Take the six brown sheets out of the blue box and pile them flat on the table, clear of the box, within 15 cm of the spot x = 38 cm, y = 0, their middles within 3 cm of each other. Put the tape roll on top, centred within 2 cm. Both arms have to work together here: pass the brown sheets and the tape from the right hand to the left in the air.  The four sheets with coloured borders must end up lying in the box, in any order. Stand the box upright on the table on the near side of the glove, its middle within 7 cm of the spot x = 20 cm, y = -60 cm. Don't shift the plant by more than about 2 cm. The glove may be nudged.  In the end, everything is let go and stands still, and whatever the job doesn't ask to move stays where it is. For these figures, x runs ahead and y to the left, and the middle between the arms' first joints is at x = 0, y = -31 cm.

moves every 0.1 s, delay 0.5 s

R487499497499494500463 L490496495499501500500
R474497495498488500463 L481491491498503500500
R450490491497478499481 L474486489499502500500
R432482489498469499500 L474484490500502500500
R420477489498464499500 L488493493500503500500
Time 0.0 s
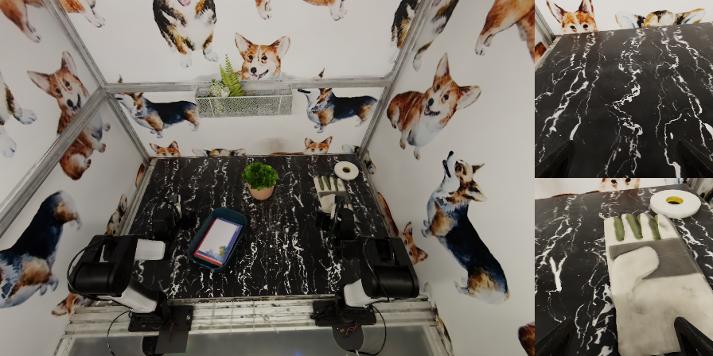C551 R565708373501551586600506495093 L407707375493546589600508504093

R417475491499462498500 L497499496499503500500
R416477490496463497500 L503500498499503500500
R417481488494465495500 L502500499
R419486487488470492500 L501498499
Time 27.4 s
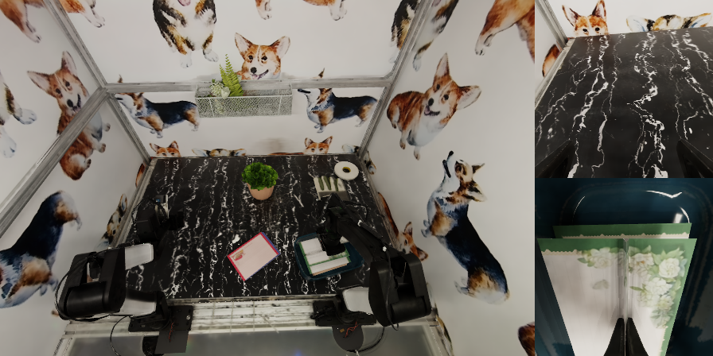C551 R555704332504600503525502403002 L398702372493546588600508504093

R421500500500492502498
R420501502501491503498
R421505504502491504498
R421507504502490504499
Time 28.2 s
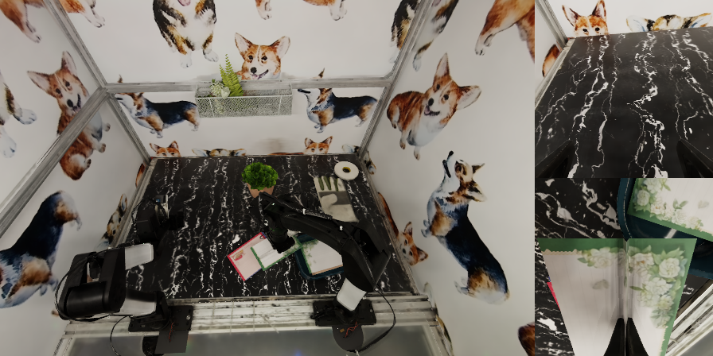C551 R510697330505600501552498415002 L398702372493546588600508504093

R496529502
R497524501500500502498
R496513502
R495505503
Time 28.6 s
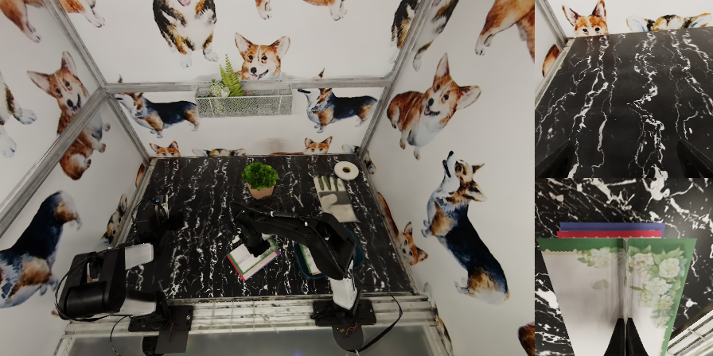C551 R488705330504600502561499421002 L398702372493546588600508504093

R495501502
R497500501
R498500501
hold
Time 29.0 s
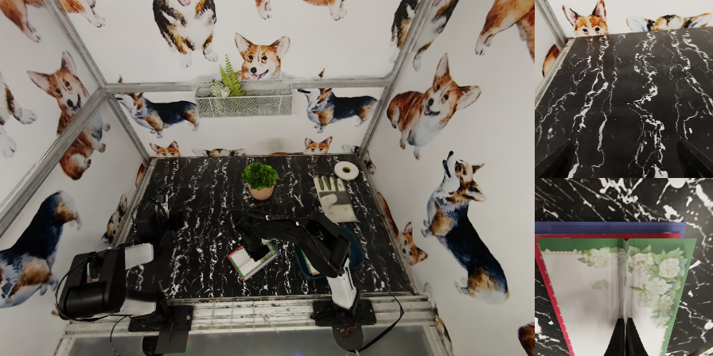C551 R489714330504600502561499421002 L398702372493546588600508504093

hold
R500499499499500500540
R501498499499500500540
R503486498499500499540
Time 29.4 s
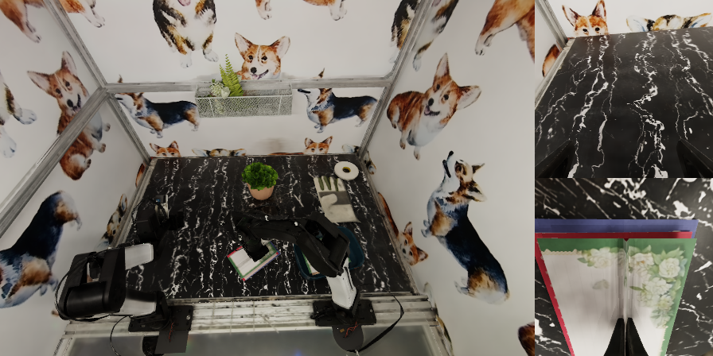C551 R488715330503600503561500421002 L398702372493546588600508504093

R504474498499500499534
R521456499499503500526
R538441501500505501510
R563446500501509502500
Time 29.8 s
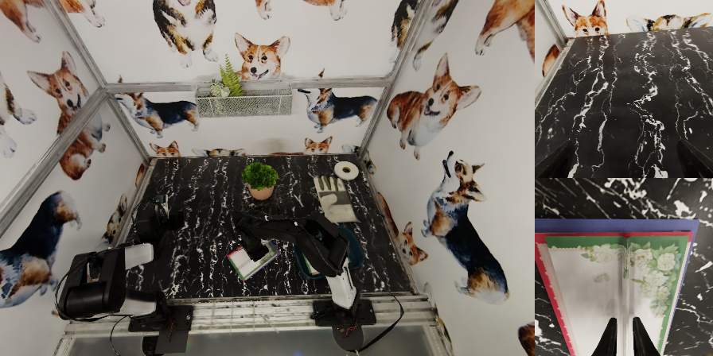C551 R488716330503600503561500421028 L398702372493546588600508504093

R583459501501511502500
R595479496499511499500
R593487495499510499500
R588490496500509500500
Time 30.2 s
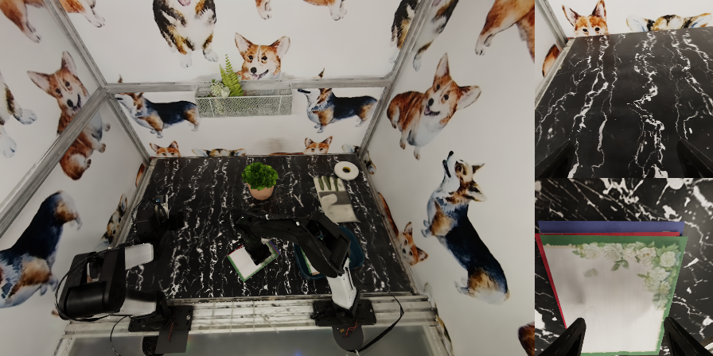C551 R489711330504600502561499420074 L398702372493546588600508504093

R587490497501508501500
R581496499502507501500
R575503500502507501500
R549518499502503501500
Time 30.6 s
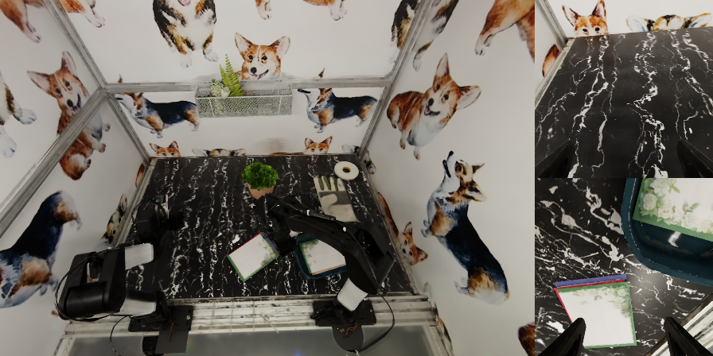C551 R515699332502600504547502412074 L398702372493546588600508504093

R525530501503499502500
R505535503504496502500
R499533508505496503500
R498528511505498502500
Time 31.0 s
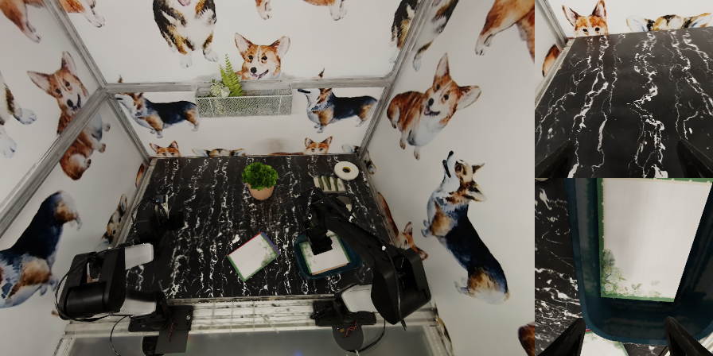C551 R544697333503600505530504405074 L398702372493546588600508504093

R498525510505498502500
R498521508504499502500
R499519505503499502500
R499514504
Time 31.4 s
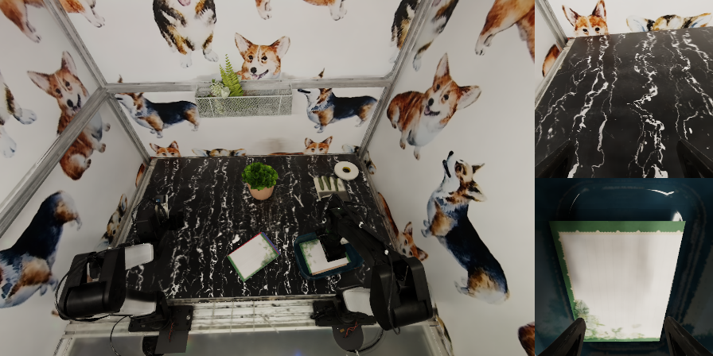C551 R555707330504600502527501404074 L398702372493546588600508504093

R499512503
R499511503
R499510503
R499510502
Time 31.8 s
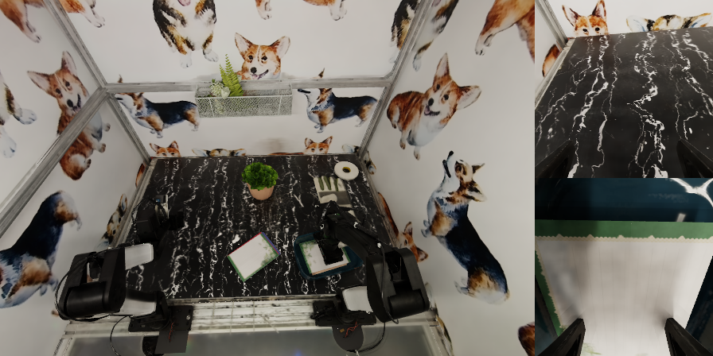C551 R555715330503600503528502404074 L398702372493546588600508504093

R499510503
R499510503
R499510503
R500508502502499501460
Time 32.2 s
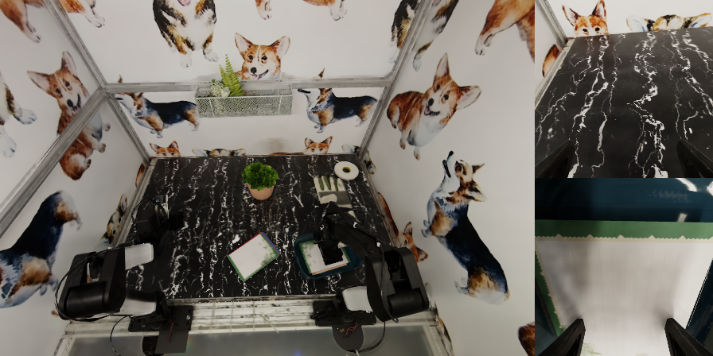C551 R555716331503600503528502404074 L398702372493546588600508504093

R500506502502499501460
R500506502501499501460
R500506501501499501465
R500506500501499501474
R500506498500500501500
R501496494497500501500
R502485491496500500500
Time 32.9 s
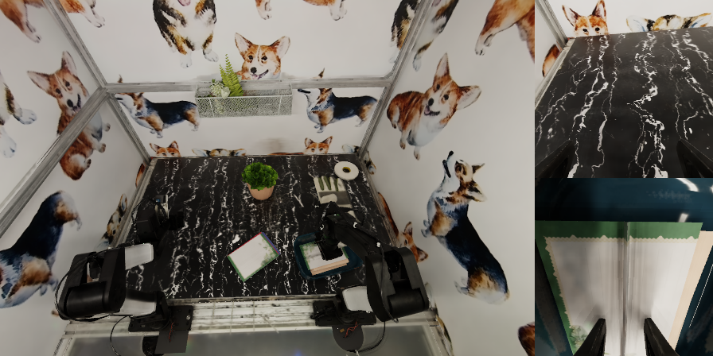C551 R555716331503600504528503404031 L398702372493546588600508504093

R501461492495500500500
R500438495495501500499
R478433500499499500499
R459442496499497500498
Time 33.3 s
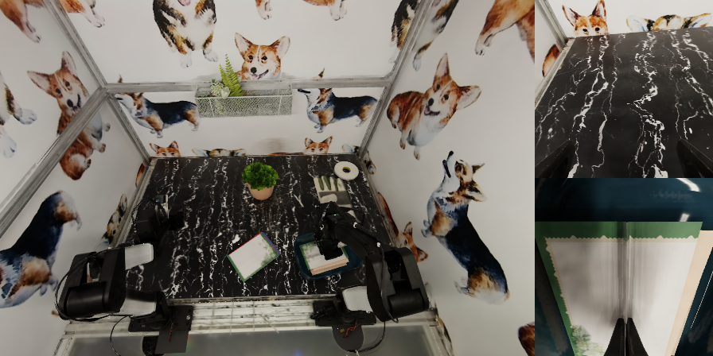C551 R555716331503600504528503404002 L398702372493546588600508504093

R438468488497492500498
R430485489496492499499
R427498491497493499498
R425500495499493500498
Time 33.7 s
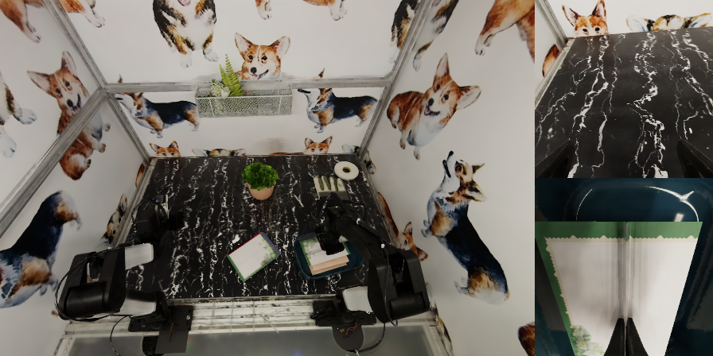C551 R554708332503600501528500404002 L398702372493546588600508504093

R425500498501493501498
R423501501502493502498
R422505502502492503498
R423508502502492503498
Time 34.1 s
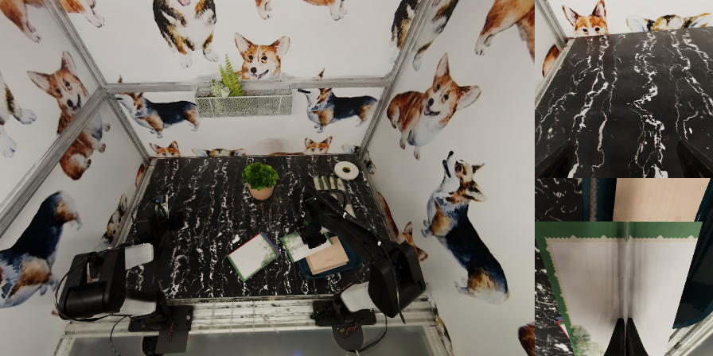C551 R532694332503600502542501409002 L398702372493546588600508504093

R439518503503494503498
R455526503503496503498
R478531503502499503498
R489531504502500503498
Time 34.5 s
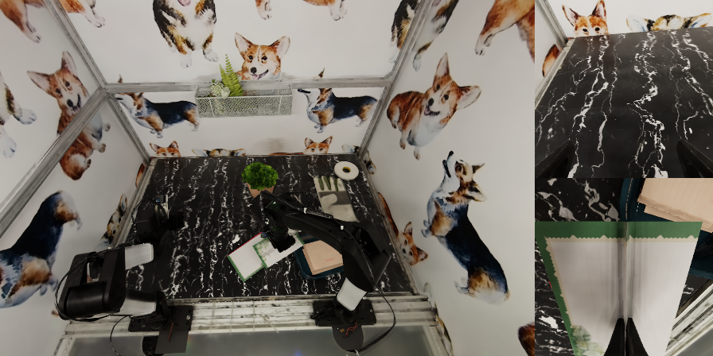C551 R507697330504600500554498416002 L398702372493546588600508504093

R497527503502500502499
R499523501501500500499
R497514502
R497506502
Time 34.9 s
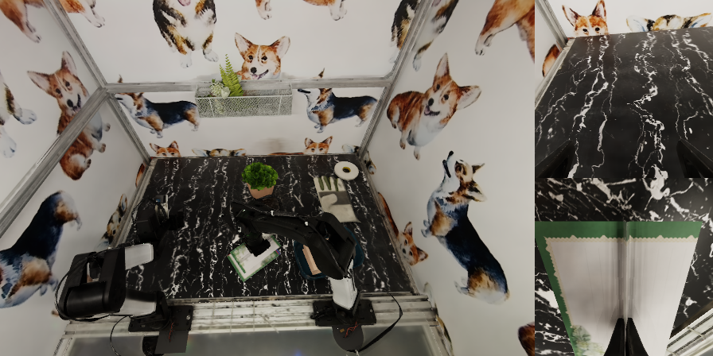C551 R488705330503600501561499421002 L398702372493546588600508504093

R499502502
R500500501
hold
hold
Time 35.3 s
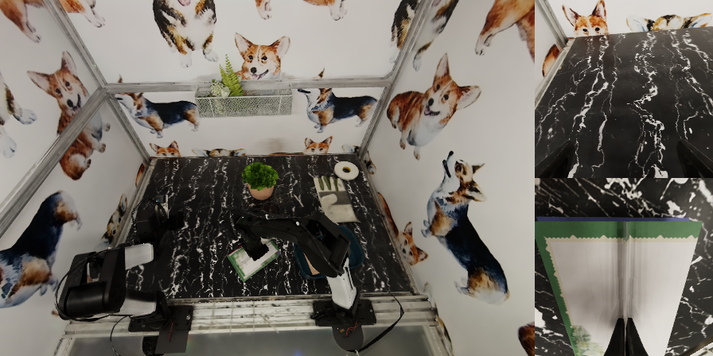C551 R487714330503600501561499421002 L398702372493546588600508504093

hold
R502500499501500499540
R503499499500500499540
R504487498500500499540
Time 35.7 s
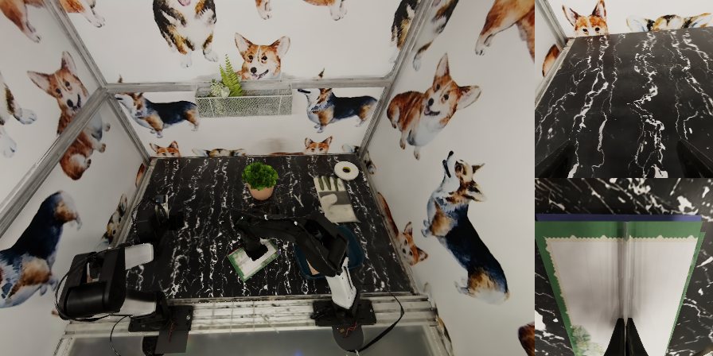C551 R487715331502600502561500421002 L398702372493546588600508504093

R506474498499500499525
R524457500500503500517
R539442504501505502505
R563446506503507503500
R583462507502509502500
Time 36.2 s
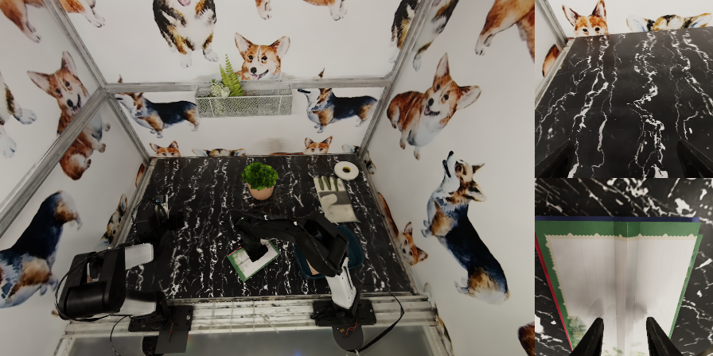C551 R487715330503600502561500421044 L398702372493546588600508504093

R594481502500508499500
R592488502499506499500
R588489503500505500500
R586489504501504501500
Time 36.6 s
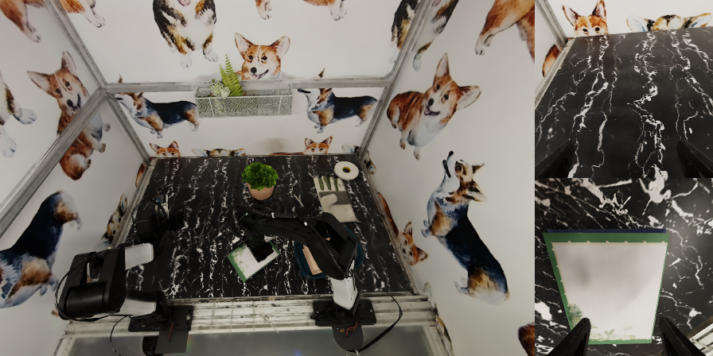C551 R493705331502600503559501419065 L398702372493546588600508504093

R585491503501503501500
R584493503501503501500
R575501503502502501500
R567509504503502502500
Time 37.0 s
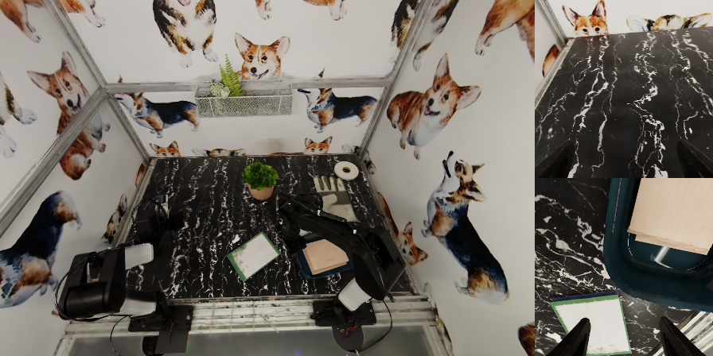C551 R523699333502600503546502411065 L398702372493546588600508504093

R540521504503498502500
R518529508505497502500
R501533510505494502500
R499534511505496503500
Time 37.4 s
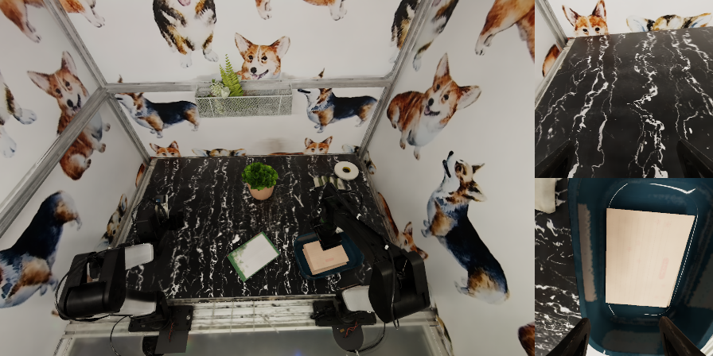C551 R553697336503600505531503405065 L398702372493546588600508504093

R498529512506497503500
R498524512506498502500
R497519511505498502500
R498518509504499502500
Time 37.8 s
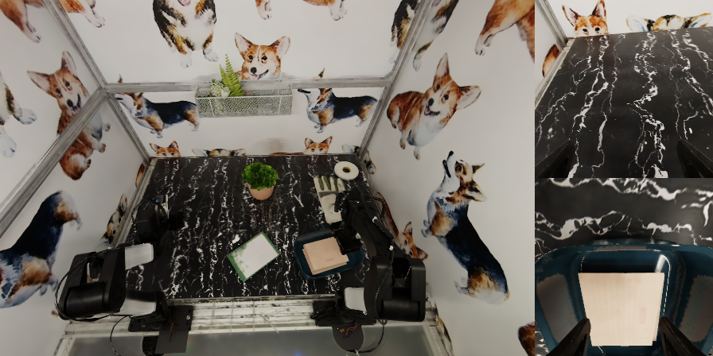C551 R568705333504600502526501403065 L398702372493546588600508504093

R499514506503499502500
R498513505502499502500
R498511504502499502500
R498511504502499502500
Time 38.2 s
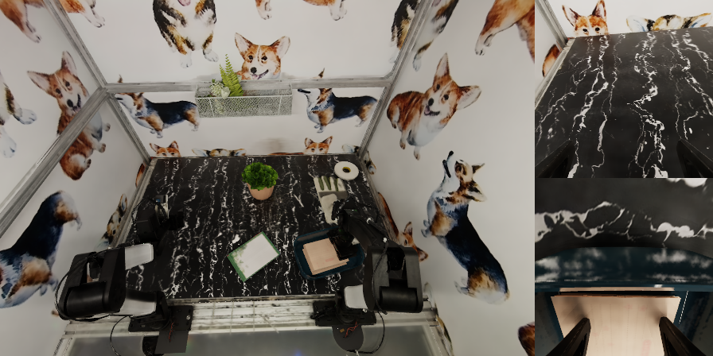C551 R568715333503600502528501404065 L398702372493546588600508504093

R498511504502499502500
R498510504502499502500
R498510504502499502500
R499510504502499502500
